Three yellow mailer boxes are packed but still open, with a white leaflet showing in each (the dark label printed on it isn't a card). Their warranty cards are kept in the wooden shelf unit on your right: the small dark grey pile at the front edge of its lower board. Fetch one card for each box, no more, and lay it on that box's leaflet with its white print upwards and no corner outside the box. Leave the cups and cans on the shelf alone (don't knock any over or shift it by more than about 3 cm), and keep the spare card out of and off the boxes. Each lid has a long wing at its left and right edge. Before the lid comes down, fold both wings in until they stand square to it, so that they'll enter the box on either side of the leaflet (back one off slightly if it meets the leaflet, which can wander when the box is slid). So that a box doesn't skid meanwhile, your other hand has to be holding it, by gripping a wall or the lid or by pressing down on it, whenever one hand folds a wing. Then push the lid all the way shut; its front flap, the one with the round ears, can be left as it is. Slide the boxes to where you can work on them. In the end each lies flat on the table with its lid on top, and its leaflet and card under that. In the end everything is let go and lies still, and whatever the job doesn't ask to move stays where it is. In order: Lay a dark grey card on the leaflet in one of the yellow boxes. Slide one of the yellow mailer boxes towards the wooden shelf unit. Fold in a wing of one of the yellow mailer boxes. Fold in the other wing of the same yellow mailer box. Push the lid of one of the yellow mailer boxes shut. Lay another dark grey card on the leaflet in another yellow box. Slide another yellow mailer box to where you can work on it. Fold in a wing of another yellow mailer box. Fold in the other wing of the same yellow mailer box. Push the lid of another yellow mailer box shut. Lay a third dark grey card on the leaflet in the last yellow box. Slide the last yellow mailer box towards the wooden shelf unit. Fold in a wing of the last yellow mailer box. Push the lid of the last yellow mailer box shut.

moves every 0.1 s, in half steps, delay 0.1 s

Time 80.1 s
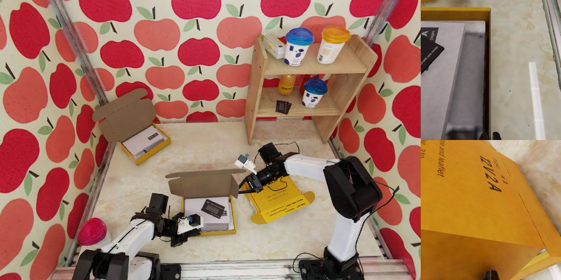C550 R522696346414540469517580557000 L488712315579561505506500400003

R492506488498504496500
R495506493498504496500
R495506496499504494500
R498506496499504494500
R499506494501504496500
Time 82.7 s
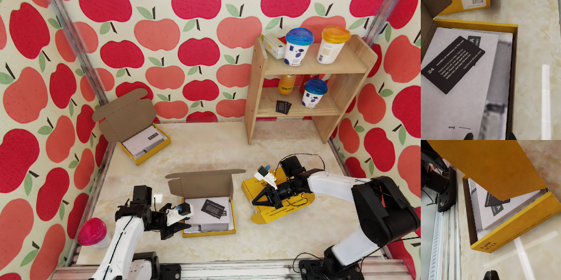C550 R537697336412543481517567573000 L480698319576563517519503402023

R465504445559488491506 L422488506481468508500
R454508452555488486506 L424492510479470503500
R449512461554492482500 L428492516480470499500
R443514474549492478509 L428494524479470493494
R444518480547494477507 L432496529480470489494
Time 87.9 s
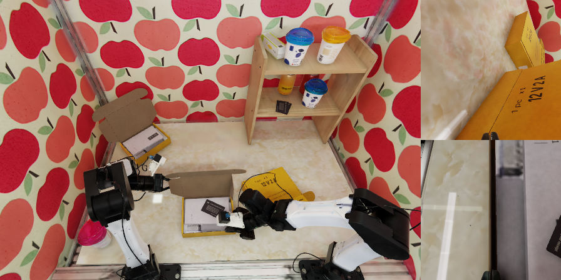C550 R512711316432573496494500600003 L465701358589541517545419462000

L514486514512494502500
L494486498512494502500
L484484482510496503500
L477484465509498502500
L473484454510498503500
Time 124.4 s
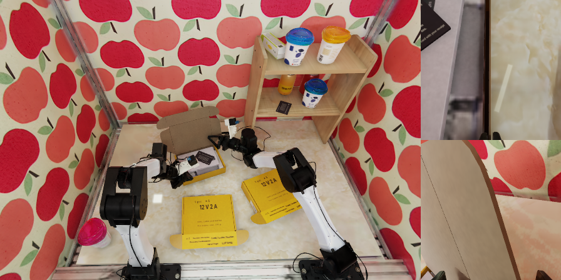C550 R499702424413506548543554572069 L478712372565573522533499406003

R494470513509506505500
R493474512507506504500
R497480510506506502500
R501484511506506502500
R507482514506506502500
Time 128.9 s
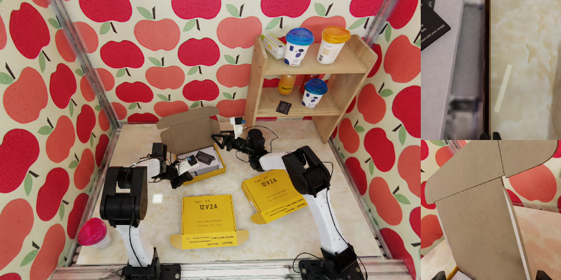C550 R503688415414501550543552574069 L478712372565573522533499405003

R486518473
R489518475
R490518481
R490520481
R493522486
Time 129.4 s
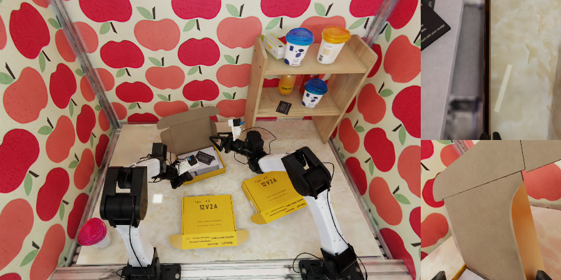C550 R501687411413501550543552574069 L478712372565573522533499405003

R495524488
R498524490
R499524492
R501524493
R499524492495502496500
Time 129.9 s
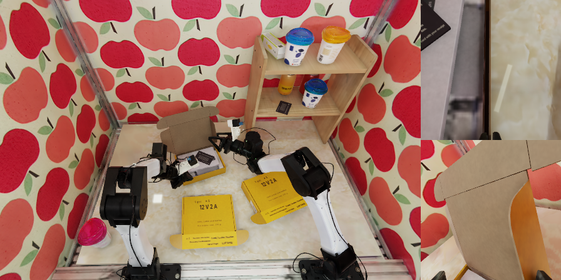C550 R500687411413501550543552574069 L478712372565573522533499405003

R499522494
R498514496
R500508497
R500506500
R500504500
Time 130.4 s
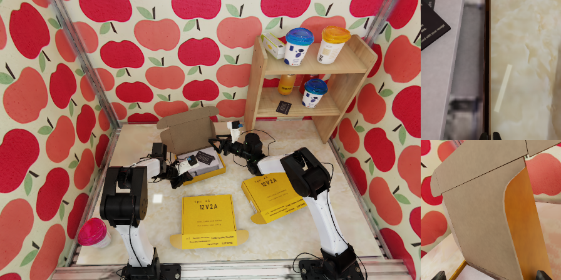C550 R500689410414502550544552573069 L478712372565573522533499405003

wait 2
R497502500
R494502498
R494502498
R496502499
hold
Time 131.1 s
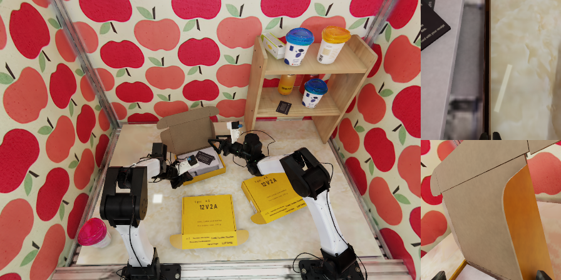C550 R500689409414503551544552573069 L478712372565573522533499405003

hold
hold
R505498494 L497500500500500500522
R512496489 L496500499500500500522
R526490478501498498500 L493488496500502500516
R537478471504496495500 L491480492
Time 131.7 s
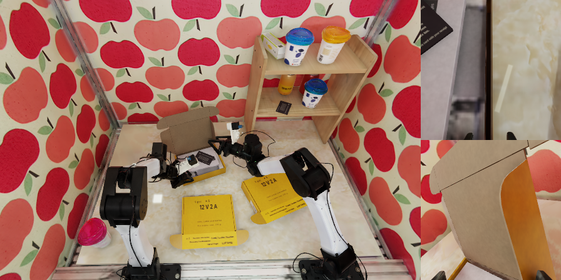C550 R500690408414504550545553572069 L478712373565573522533500405023

R534470471510486490500 L484456492498500499500
R527468473517476483500 L480442489497496497500
R521482478517468473500 L471446497499488492500
R518504476515462466500 L465460505500480487500
R507516469513456462500 L452484517499470479500
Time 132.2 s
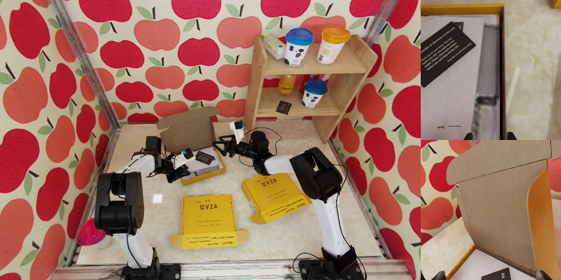C550 R504686403410509543542545579069 L474701375564571529536506407023

R502516466515452463500 L444500527502462473500
R502518457515452463495 L439510533507460467500
R502520453515450463495 L435508538509460464500
R505528447514450465489 L433500546515462460500
R506532445512448466492 L432498551517466457500
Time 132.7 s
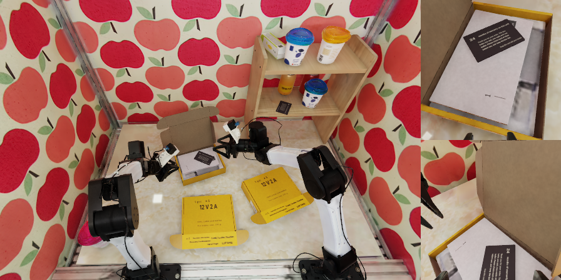C550 R503688398406526520528528592063 L460699381564559549559503419023

R508544440511448468486 L432508548517470454494
R506554435511446468489 L433516546514474452494
R508568434510446469484 L435518548511480449491
R511586434505446468490 L437512552512484448494
R513592431503446468490 L446512554509490445493
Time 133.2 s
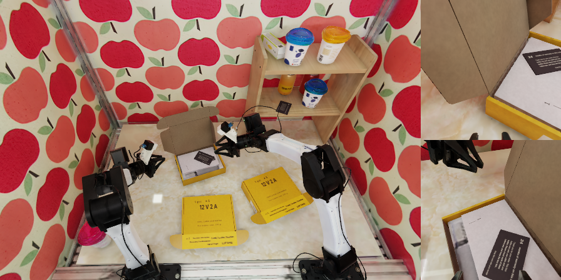C550 R503688392409542501505508600040 L445700391564537568574493434015

R513588428501444470495 L452504559509494445500
R513576433502448473500 L465502565505500447500
R514570439502452476500 L478502565502506447500
R513570446498464480500 L496508559495510452492
R510570454493476484500 L509514549490512458492
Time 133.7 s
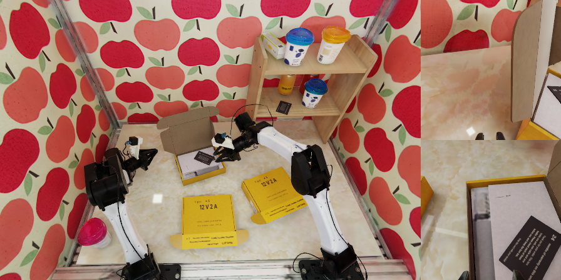C550 R503696386419556482476497597033 L436702404569513571571471436004

R508566462489484488500 L516518537488512464500
R502560473486490491500 L521520531487512471500
R497558479487494494500 L523526522488512477500
R494554482487498494500 L521530515488510480500
R494548482488498495500 L517532511488506483500
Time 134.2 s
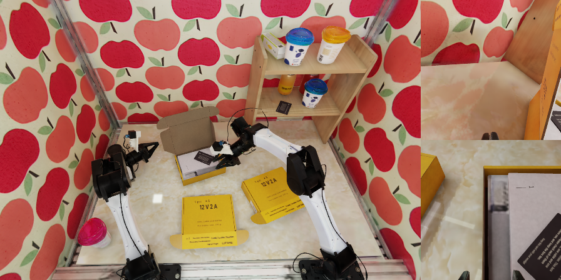C550 R502702382424560476468497595033 L437701413575502566560457433000

R496550483485500496500 L511534506489504488500
R498554483484500494500 L509534502491502492500
R498558483483500496500 L506532499492500494500
R500556482481500495500 L506536499494500495500
R501554480481502495500 L507538498493500496500
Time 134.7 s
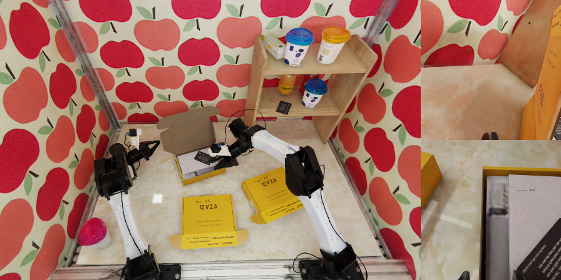C550 R500703382424560477467494594033 L438701414577500564556453432000

R502550481481502495500 L504538498493498496500
R504546483481502495500 L505538497493498496500
R504538485483500496500 L504538498493498496500
R506538484481500495500 L504534498493498496500
R506538484481500495500 L501524498
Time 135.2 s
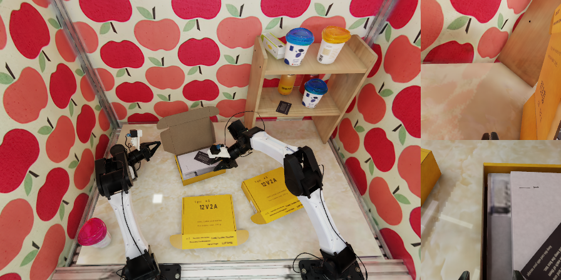C550 R500706381424560477467495594033 L439703414577500563555451432000

R506538484483500496500 L500510500
R504530485485500496500
R502514488488500498500
R502500491492500501500
R499496494
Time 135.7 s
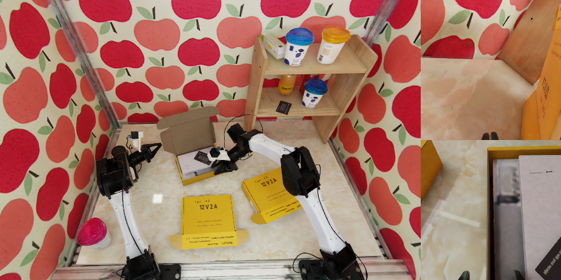C550 R501711380426561473467501595033 L439705414577500563555450433000

R497494497
R497496500
hold
hold
hold
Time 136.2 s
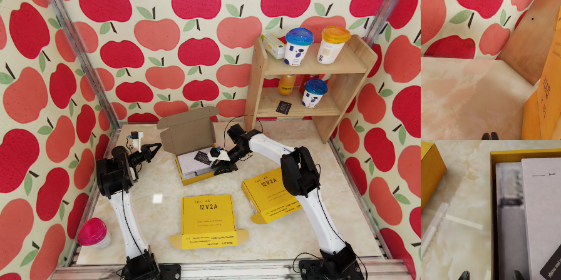C550 R500710379425560472467503594033 L439705414577500564555450434000

hold
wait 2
R500500500501500498467
R502500501501500498467
R502500501501500498487
hold
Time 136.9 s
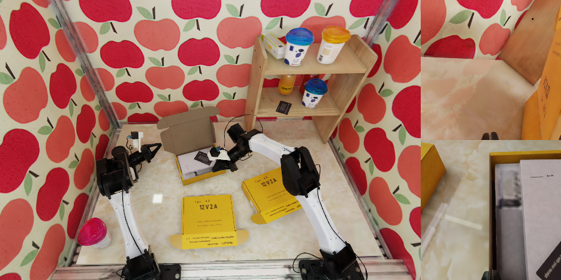C550 R500710379425560472467503594003 L439705414577500564555450434000

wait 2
L507498504
L515498507
L535496514
L550494518
L557494519
L554492516
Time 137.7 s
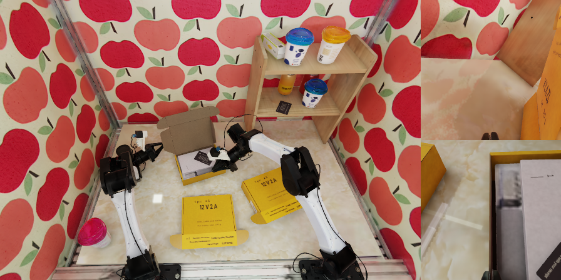C550 R500710379425560472467503594003 L445706416578501563554449433000

L533488507
L514482499502494501500
L497472482504494501500
L487456469509496502500
L482438459513498503500
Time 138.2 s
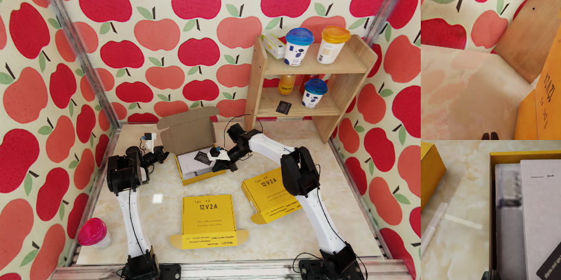C550 R500710379425560472467503594003 L453710414578503563553444436000

L476424457516498506500
L486422455518500507500
L497426453516502506500
L504438467516504506500
L513444475516504506500
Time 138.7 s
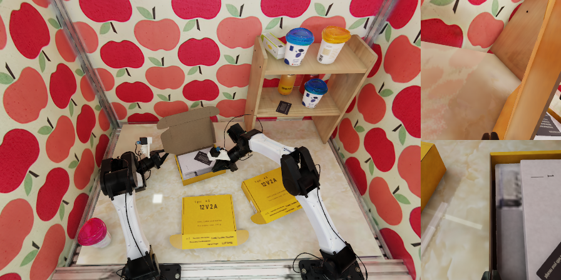C550 R500710379425560472467502594003 L451705405576503565555444438000

L517448480515504504500
L519450480513504506500
L513448487513502506500
L516450493513502506500
L518456497513502506500
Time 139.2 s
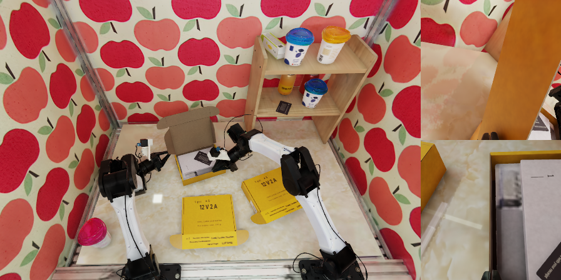C550 R500710379425560472467502594003 L453702400576503565555445437000

L518460497513502506500
L518460500513500506500
L513460500513500506500
L512458502515500504500
L509458502515500504500
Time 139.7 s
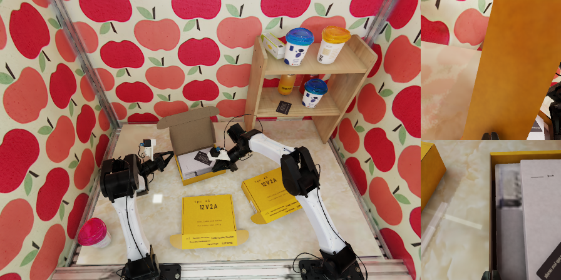C550 R500710379425560472467502594003 L457702399577503564554444437000

L506460502515500504500
L503462503512500505500
L502462504512500505500
L500462503512500505500
L500462503512500505500
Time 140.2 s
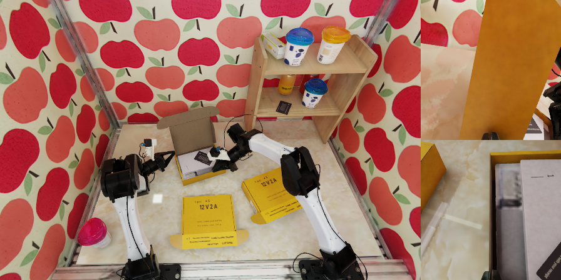C550 R500710379425560472467502594003 L458701399577502564555446436000

L500468503510500503500
L502482501506500502500
L502496501
hold
hold
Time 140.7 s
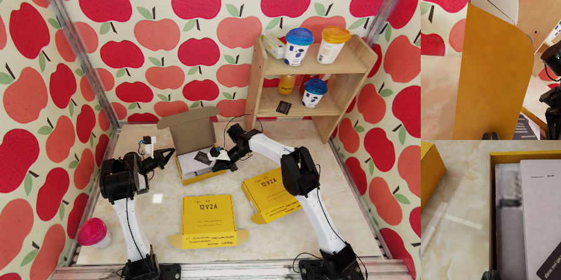C550 R500710379425560472467502594003 L458696400577500564555449434000

hold
L490502500
L480500496
L465500508488504493500
L452498517480508486500
L450494539467514478500
L457502553454518470500
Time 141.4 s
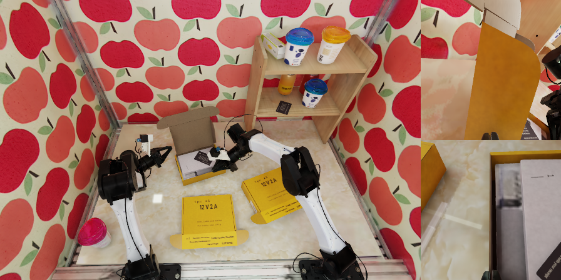C550 R500710379425560472467502594003 L453694402577500564554449434000

L479518558444522464500
L493536556435524459500
L512542546432524460500
L527536540435522462500
L545530527447518470500
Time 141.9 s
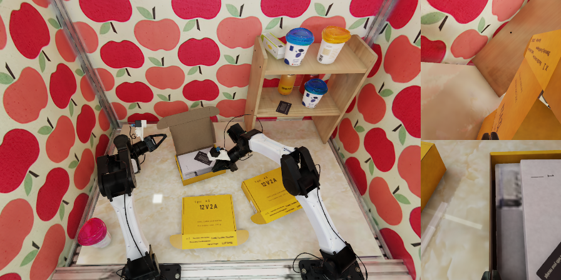C550 R500710379425560472467502594003 L448690414582499557540430440000

L560528521458514479500
L557526497469510485500
L542520480476506488500
L525512463481502492500
L520494454488500495500
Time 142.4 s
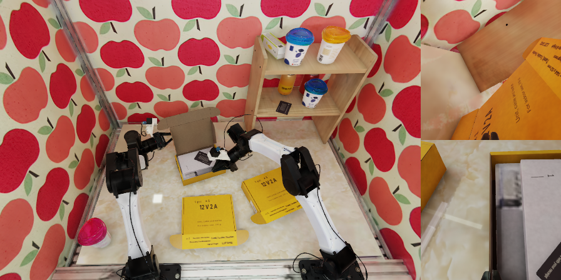C550 R500710379425560472467502594003 L459692416587500549526415454000

L512474463
L510470475
L509478486
L507490488
R497496500500500500522 L507494488
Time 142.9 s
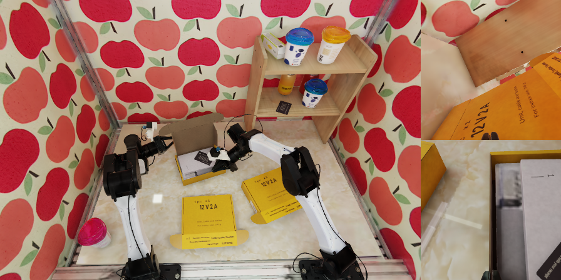C550 R500710379425560472467503594003 L461690410586501551526413457000

R493492499500500500522 L507494488
R487472503500500503516 L508494491
R479448506504498508500 L508494491
R481418508505498512500 L507494488
R485402503504498514500 L509494486
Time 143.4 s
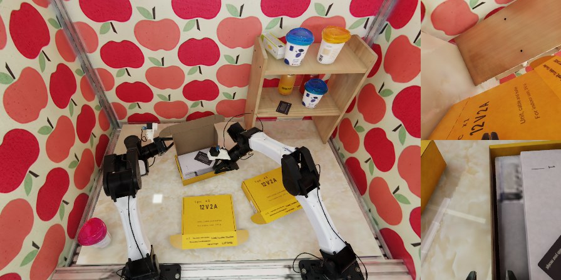C550 R502709380428564473469506595023 L461690409586501551526413457000

R488418498503498513500 L507492488
R494404485504502514500 L510494482
R500390474507504516500 L513496475
R498396477510504516500 L512496476
R496402471513506519500 L514500470
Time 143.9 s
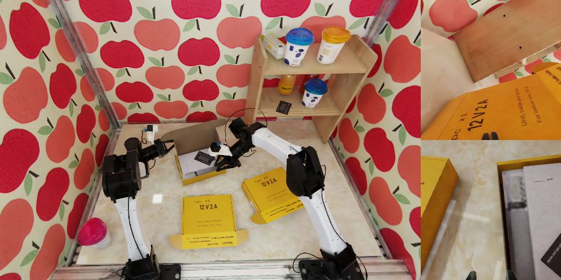C550 R504699376429565473472510596023 L462691405586501551526413458000

R497422459513508519500 L518504463
R501442449510508516500 L521514455499502504500
R495442459515508520500 L520520457498502509500
R488440474518508522506 L517524460495502519500
R489446478518508522506 L516534461488502527500
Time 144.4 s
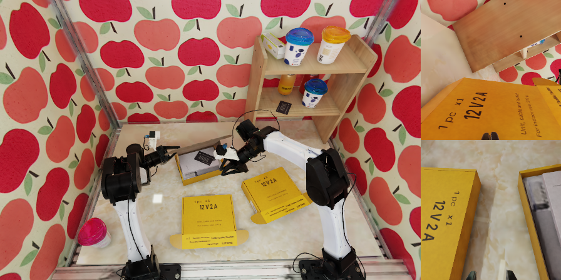C550 R509691365428565478480511597024 L465693398586503551528413459000

R487450487518506522507 L515550460479502535500
R485452493516504521505 L516566456473502540500
R483454496516502521507 L514586455464502543500
R484456494516502521505 L514594455460502545500
R485456490515502520508 L512588460463502542500
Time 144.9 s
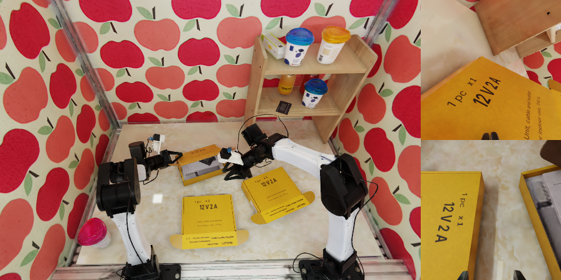C550 R512689361425565484486508599036 L467699392582527550547419466000

R485452490515502520506 L505578465465502539500
R484450494516500521515 L496562471472500528500
R484454497516500521512 L491548477475498521500
R482458500516498518507 L489540478479498513500
R479460503514496517500 L491544477477496509500
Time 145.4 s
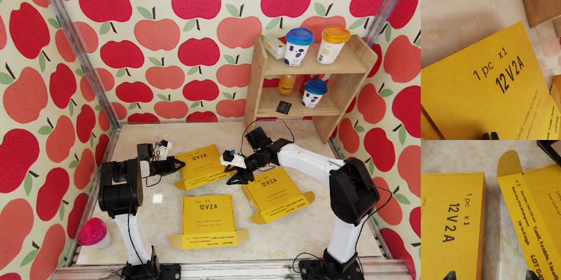C550 R513688358424564489491507599054 L469709388576549544562425476000

R478460505514494517500 L489552473474494510500
R478460505513494519500 L487560469470492509500
R479460503513494519500 L485564467468492510500
R479460503513494519500 L485570465467490512500
R480464502512492517500 L484548469471492510500
